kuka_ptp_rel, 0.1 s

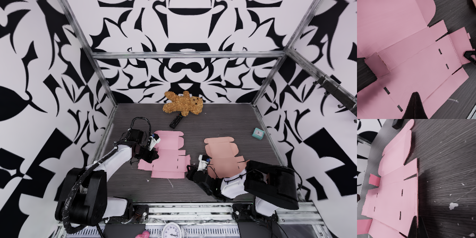R joints 67 103 24 43 29 73, 218 -1 23, 72 46 -52, -3 -73 -69, 1. L joints -8 83 44 -33 31 18, 263 181 67, 16 -54 -83, -53 -75 39, 0. Camera -48 65 802, 62 -1 -78, -1 -100 0

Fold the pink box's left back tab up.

R: GRIP(0.1)
L: PTP_REL {A1 -2.14, A2 -0.50, A3 -0.15, A4 1.45, A5 -3.90, A6 -4.77}
